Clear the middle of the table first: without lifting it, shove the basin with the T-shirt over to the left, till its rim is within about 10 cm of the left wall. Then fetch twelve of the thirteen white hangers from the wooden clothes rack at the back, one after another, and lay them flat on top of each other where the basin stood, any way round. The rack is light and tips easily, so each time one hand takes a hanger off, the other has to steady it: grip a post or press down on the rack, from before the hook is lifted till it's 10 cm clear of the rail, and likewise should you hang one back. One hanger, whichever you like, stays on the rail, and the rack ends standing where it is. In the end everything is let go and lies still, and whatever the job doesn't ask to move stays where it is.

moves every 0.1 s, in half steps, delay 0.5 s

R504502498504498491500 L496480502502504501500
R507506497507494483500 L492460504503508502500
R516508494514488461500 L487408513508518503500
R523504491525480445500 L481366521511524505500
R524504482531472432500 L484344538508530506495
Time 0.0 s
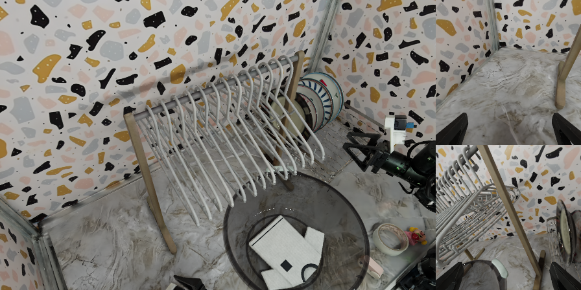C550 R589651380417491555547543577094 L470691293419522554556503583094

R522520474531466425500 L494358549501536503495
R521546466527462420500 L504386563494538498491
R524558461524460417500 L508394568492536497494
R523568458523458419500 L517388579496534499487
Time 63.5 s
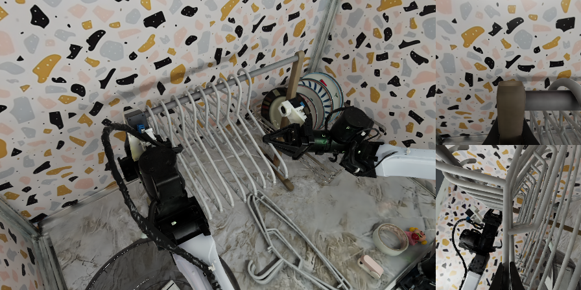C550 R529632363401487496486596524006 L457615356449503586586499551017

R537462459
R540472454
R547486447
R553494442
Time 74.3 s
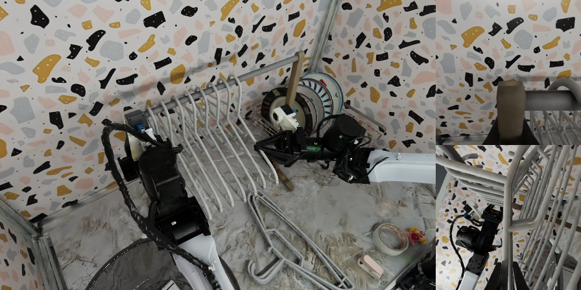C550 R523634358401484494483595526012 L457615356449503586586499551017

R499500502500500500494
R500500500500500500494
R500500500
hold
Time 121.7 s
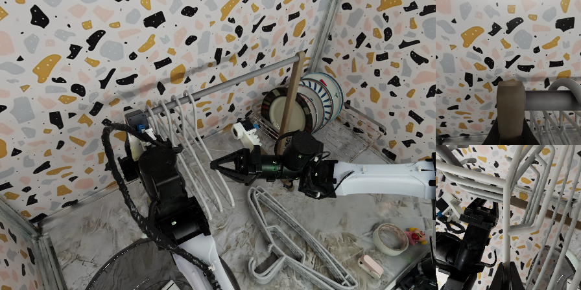C550 R498634345401486496485595527006 L457615356449503586586499551017

R500468500
R502442497
R505418496
R511416491
R516420487
R524440478
R532446471
R543444461503500507494
R552444458503500509494
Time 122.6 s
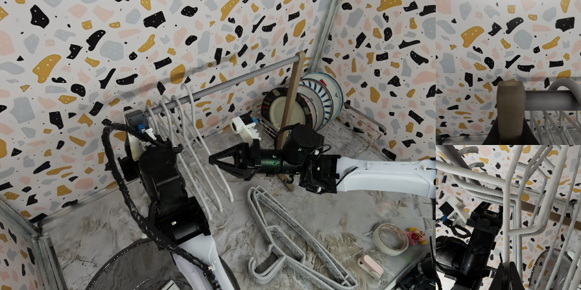C550 R497627345401486496486595527006 L457615356449503586586499551017

R559454451503500509494
R564458447503500509494
R574460436504500512494
R583456426506502513494
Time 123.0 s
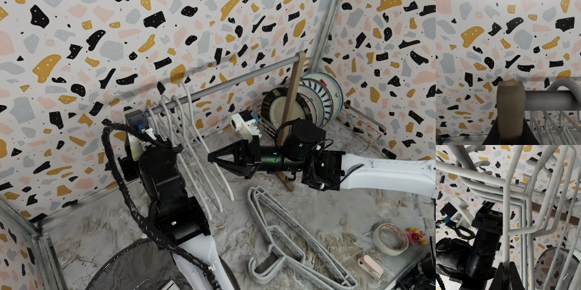C550 R498625342401489496489596526006 L457615356449503586586499551017

R605466418515502503494
R625474417523502491494
R639494429533502472494
R643516441540502457494
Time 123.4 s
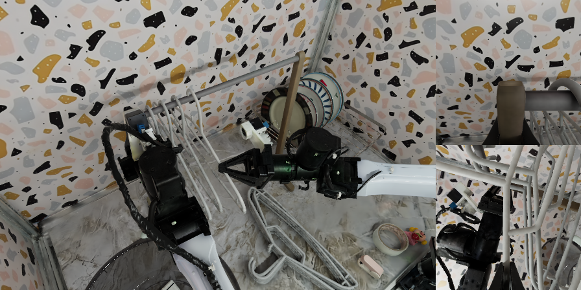C550 R504627334400492495491597525006 L457615356449503586586499551017

R636550451546502442494
R630584457548502428494
R621620466549502420494
R619634473550504418494
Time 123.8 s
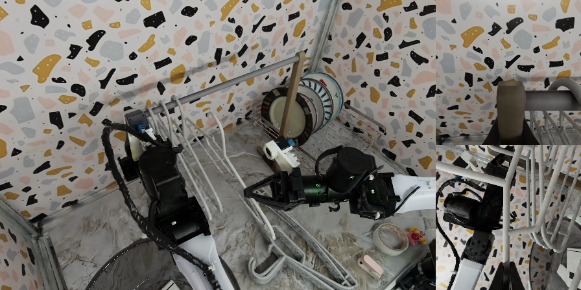C550 R521626320400499493497595532006 L457615356449503586586499551017

R613642486550504421494
R610642497553504425494
R602652506550504428494
R598664512552504429494
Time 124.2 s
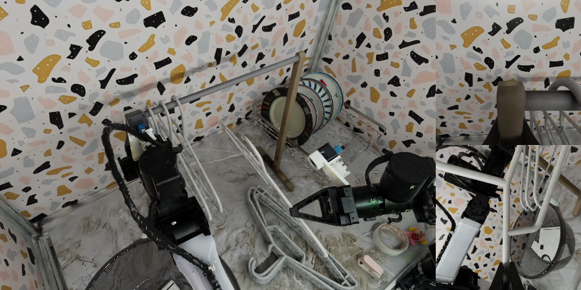C550 R540632311404527495520583551006 L457615356449503586586499551017

R583680517550504428494
R566684520550502428494
R545676523545500436494
R535662523541498446494
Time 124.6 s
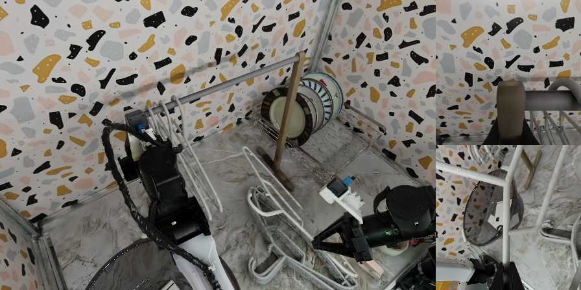C550 R555653306421561504547556569006 L457615356449503586586499551017

R524624521528498466494
R515594517519498482494
R506560513509500497494
R499540509507502504494
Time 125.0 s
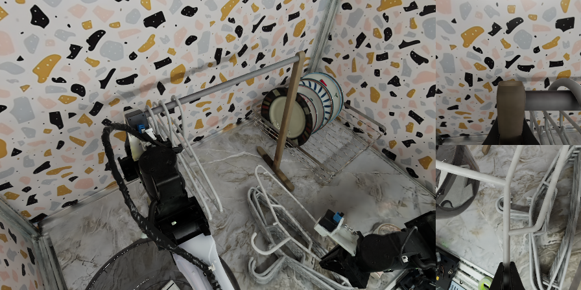C550 R565682306448583520559518579006 L457615356449503586586499551017

R497526508504502505494
R500520507504502505494
R502512508
R504510508
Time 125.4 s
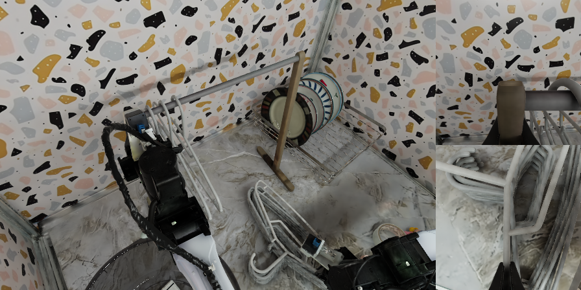C550 R568700308463589528559499581006 L457615356449503586586499551017

R506506509
R509506508
R511506509
R511506509505502496494
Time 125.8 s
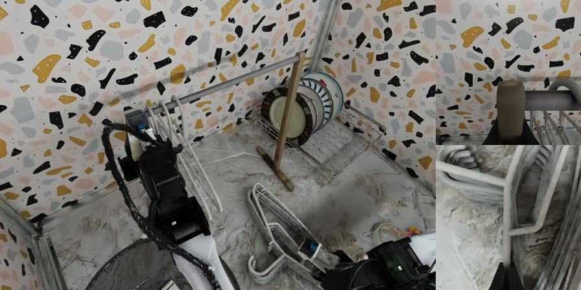C550 R567703308461588528558500581006 L457615356449503586586499551017

R509504508
R507502504
R507502504
R508504503
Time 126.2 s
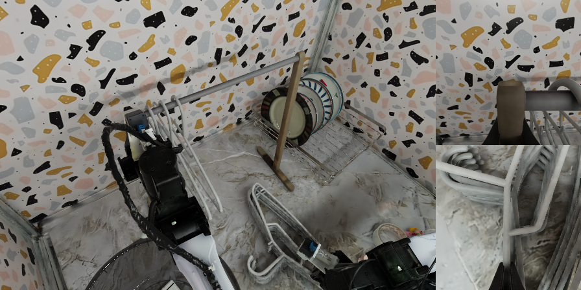C550 R567704308460587528558500581006 L457615356449503586586499551017

R506502502
R504502501
hold
hold
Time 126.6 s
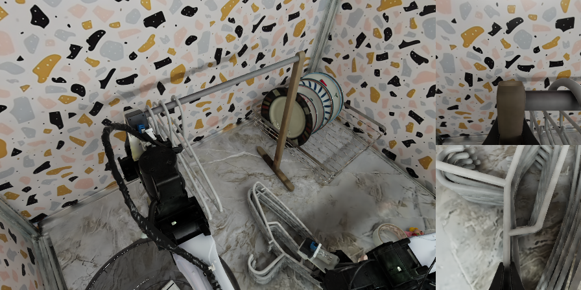C550 R567704308461587530559499581006 L457615356449503586586499551017

hold
hold
R500500500499500502515
R498500499499500502515
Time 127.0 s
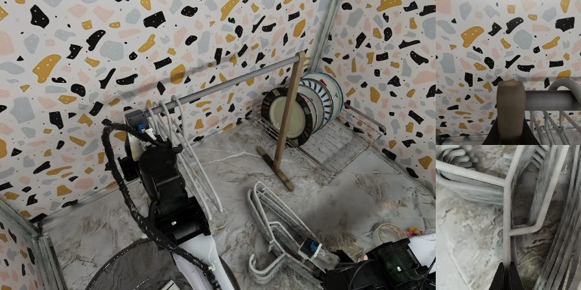C550 R568704309462587530559498581006 L457615356449503586586499551017

R498498499499500502512
R497498498
R497498498
R497498498
R498482499
R498468499
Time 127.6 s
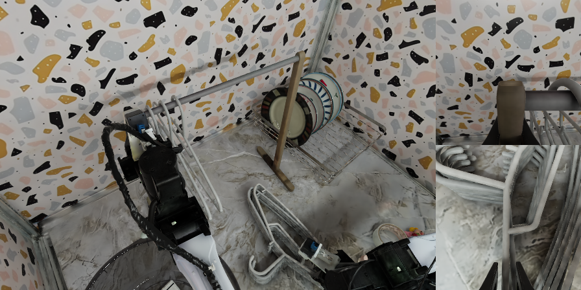C550 R569705309462587530559497581019 L457615356450503586586499551017

R481434507492502512500
R460398514484502523500
R428380524474502543500
R411382537465500553500
R401394537458498559500
R388394531456494567500
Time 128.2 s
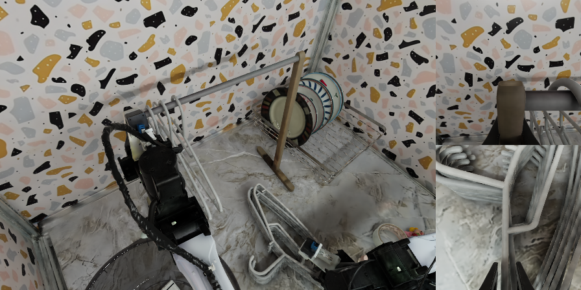C550 R569703309462588531559497581019 L457615356450503586586499551017

R380384526454490573500
R376368523455490578500
R377360526456490581506
R377354529455490583506
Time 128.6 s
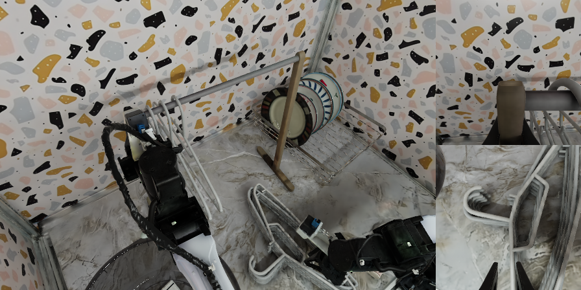C550 R558689316446581523562520576019 L457615356450503586586499551017

R381356534455492583509
R388356538455492583506
R393350542455492583510
R400340546455492585507
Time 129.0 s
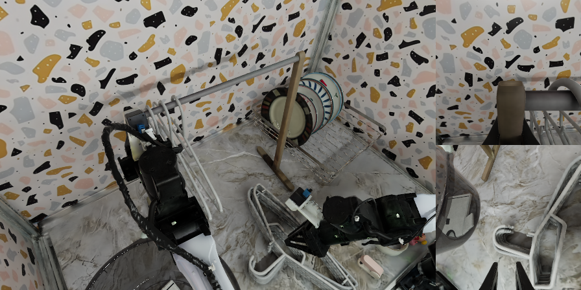C550 R544678323424565509553552567022 L457615356450503586586499551017

R405332549457492587510
R411330551458492588507
R414348539467492574507
R418366525476492561500
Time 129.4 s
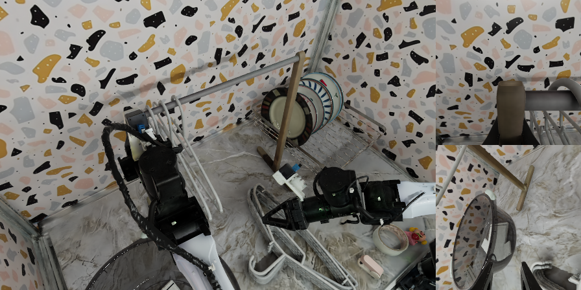C550 R527665331407538501533579552033 L457615356450503586586499551017

R441398509487492542500
R461426501493492529500
R483452496498494518500
R492468497501494513500
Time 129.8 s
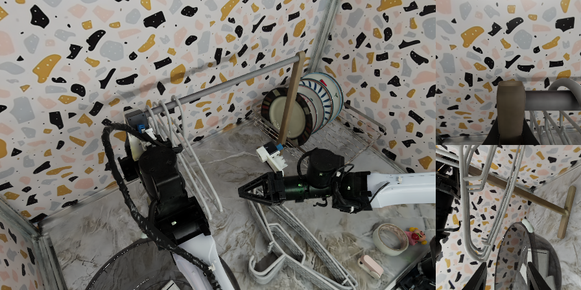C550 R511649340400504499504595532044 L457615356450503586586499551017

R496476495502494511500
R494476494502494511500
R494476494503494509500
R496478495503494509500
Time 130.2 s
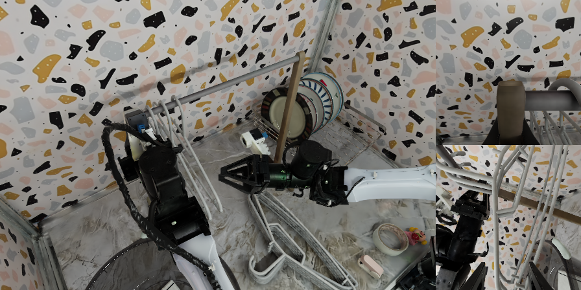C550 R503639342400490499490596526046 L457615356450503586586499551017

R498480496503496507500
R501484496503496507500
R499490497
hold
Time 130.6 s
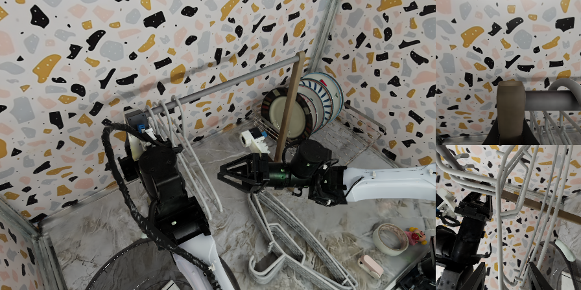C550 R502638342401489499489596526046 L457615356450503586586499551017

hold
hold
hold
hold
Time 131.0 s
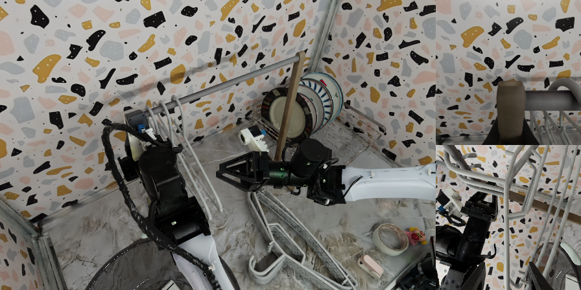C550 R502635342401485497485595527046 L457615356450503586586499551017

R490500501
R480498501
R465496503499498497500
R456500502
R455506499497498493500
R460514495498498492500
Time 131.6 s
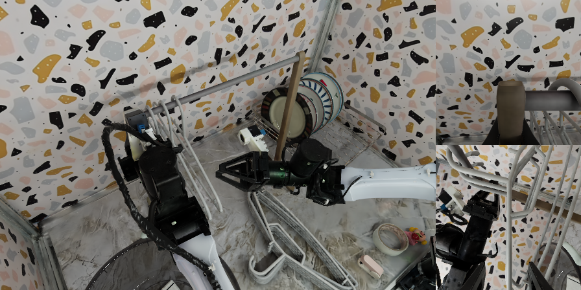C550 R502635341401485496484595527046 L457615356450503586586499551017

R471520493497498491485
R479520491497498491486
R490518493498500492472
R493514496497500493480
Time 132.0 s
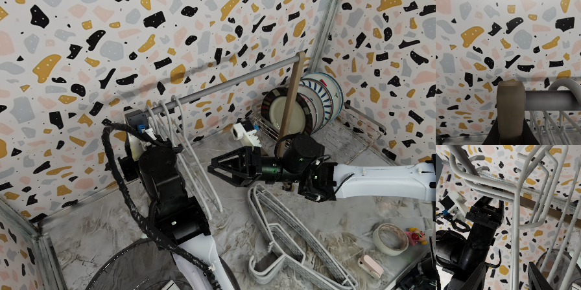C550 R496631343402482496481594528046 L457615356450503586586499551017

R494514494499500494489
R496512495
R496514495
R496514495
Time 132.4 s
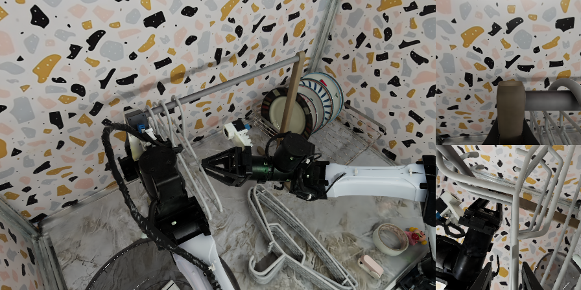C550 R492632343402483495482595527023 L457615356450503586586499551017

R495512497499500494487
R497510498498500496487
R497506501499500497494
R500500500500500500494
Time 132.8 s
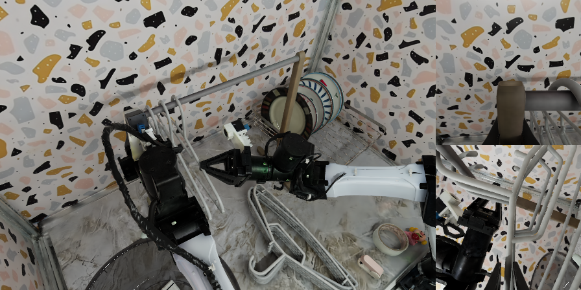C550 R492632342402483495483595527012 L457615356450503586586499551017

R500500500500500500494
hold
hold
hold
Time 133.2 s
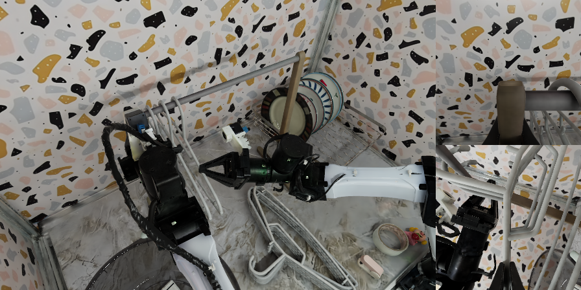C550 R492634342401485495485595526006 L457615356450503586586499551017

hold
R500484500
R500470500
R501442498
R505420496
R510418492
R512428489
R519454482
R527464477
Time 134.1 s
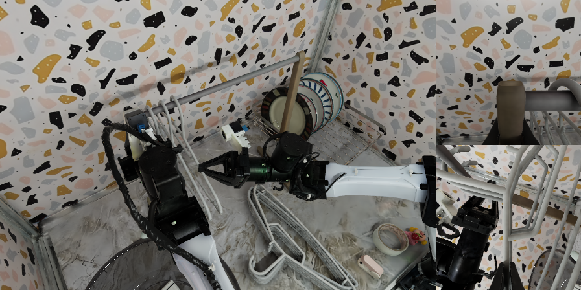C550 R491631342401487495486596526006 L457615356450503586586499551017

R539464471
R551456467501504506495
R562448457502504508495
R568444452504504512495
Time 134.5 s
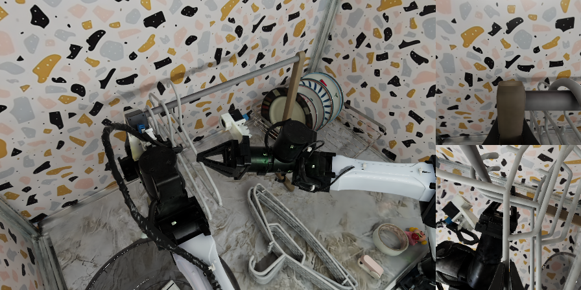C550 R491623341401487494486596526006 L457615356450503586586499551017

R578448441506504513495
R585450434504504515495
R610464432514506504495
R631472433523506494495
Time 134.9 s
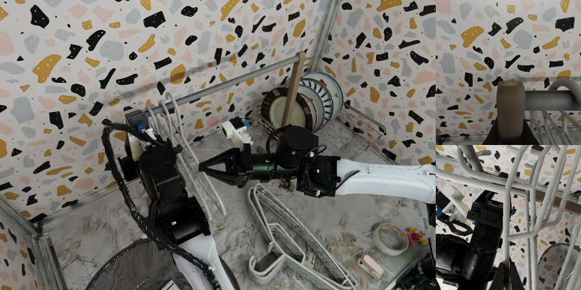C550 R494626335401492493490597524006 L457615356450503586586499551017

R654486446534506477495
R659502459542506463495
R657532470549506448495
R651570476552506433495
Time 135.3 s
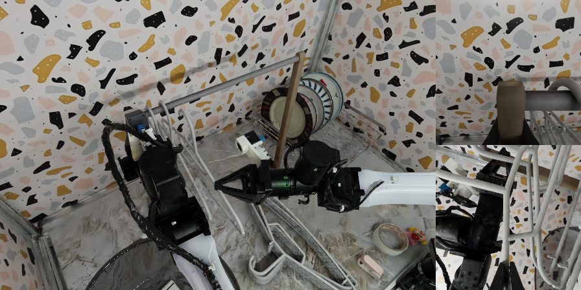C550 R504628323400495492494597524006 L457615356450503586586499551017

R639612482553504425495
R635638489554504418495
R627658500555504417495
R625666507556506420495
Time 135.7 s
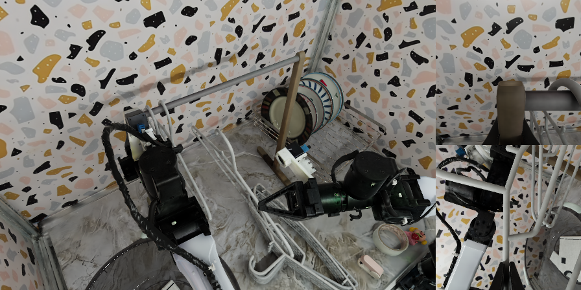C550 R527624313401509492505592539006 L457615356450503586586499551017

R619676517557506422495
R612680524557506425495
R594676529557498430495
R574670530558492435495
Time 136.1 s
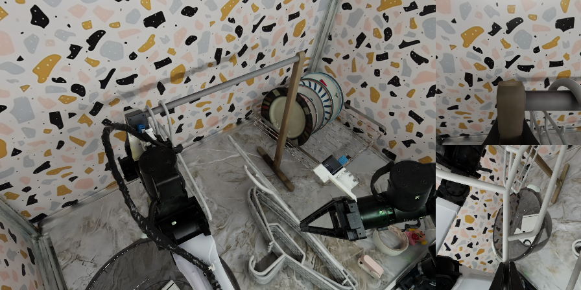C550 R546639308410544497534573559006 L457615356450503586586499551017

R548666529553484442495
R533658527549478448495
R519624525537482467495
R508594520526488483495
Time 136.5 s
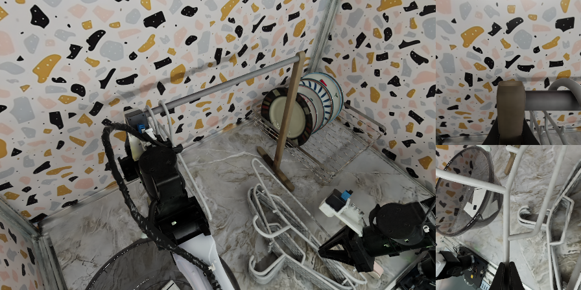C550 R562666307434574510555539574006 L457615356450503586586499551017

R500558514516494498495
R496540514511496505495
R495524511508498506495
R497518512508500506495
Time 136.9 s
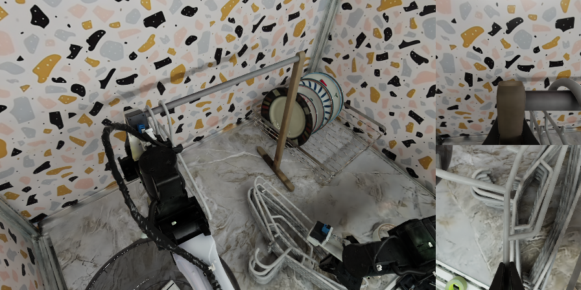C550 R569693309459588522553504585006 L457615356450503586586499551017

R499510512507502504495
R504506512508502503495
R506504513506502502495
R508504513507502500495
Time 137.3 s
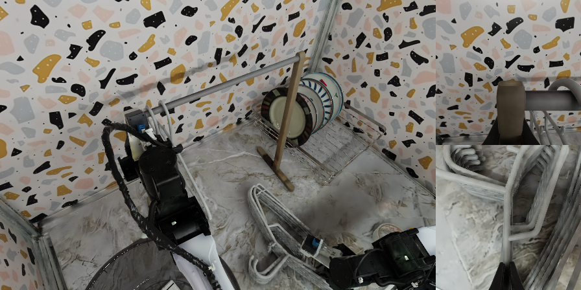C550 R569701309460589524550499587006 L457615356450503586586499551017

R508504513507502500495
R510506514507502500495
R508504513507502500495
R504500508
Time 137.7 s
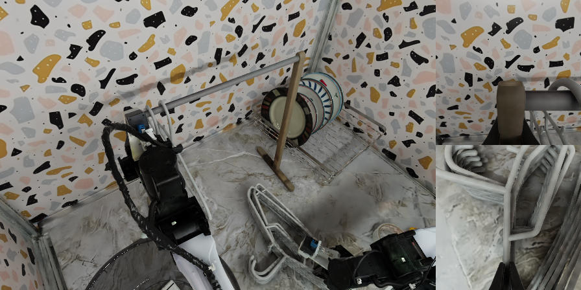C550 R568702309458588524550500587006 L457615356450503586586499551017

R501494506
R502496504
R502496501
hold
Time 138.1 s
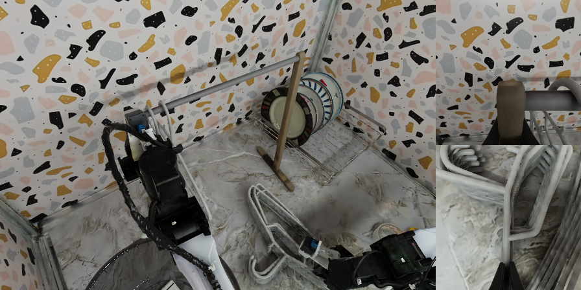C550 R569703310459588526550498586006 L457615356450503586586499551017

hold
hold
hold
hold
